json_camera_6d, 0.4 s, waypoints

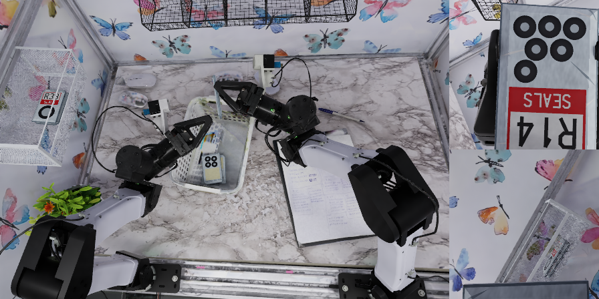R -10 -139 663, -91 -41 -6, -3 -8 100, 57. L -42 -64 678, 80 -60 -1, 2 4 -100, 85. Camera 854, -11 -41 -90
{"right": {"position": [-0.010, -0.139, 0.663], "rotation": [0.412, -0.909, -0.065, -0.026, -0.083, 0.996], "gripper": 0.057}, "left": {"position": [-0.042, -0.064, 0.678], "rotation": [-0.603, -0.796, -0.039, 0.017, 0.036, -0.999], "gripper": 0.085}}

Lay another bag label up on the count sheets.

{"right": {"position": [-0.010, -0.139, 0.663], "rotation": [0.412, -0.909, -0.064, -0.025, -0.082, 0.996], "gripper": 0.046}, "left": {"position": [-0.014, -0.097, 0.668], "rotation": [-0.628, -0.775, -0.068, 0.027, 0.066, -0.997], "gripper": 0.086}}
